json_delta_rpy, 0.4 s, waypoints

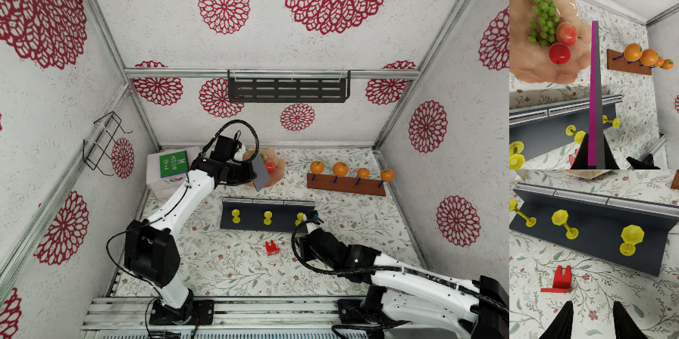R 201 -94 122, 62 34 -71, 30 -93 -19, 38. L 388 77 237, 41 -58 -71, -13 -81 58, 6. Camera -115 75 894, 63 -1 -78, 0 -100 0

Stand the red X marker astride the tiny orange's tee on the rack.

{"right": {"position": {"x": -31.3, "y": 48.0, "z": -28.3}, "rotation": {"roll": 1.1, "pitch": -15.1, "yaw": -8.6}, "grip": 0.63}, "left": {"position": {"x": -6.0, "y": 30.8, "z": -19.5}, "rotation": {"roll": 1.0, "pitch": 33.0, "yaw": 26.7}, "grip": 0.00}}
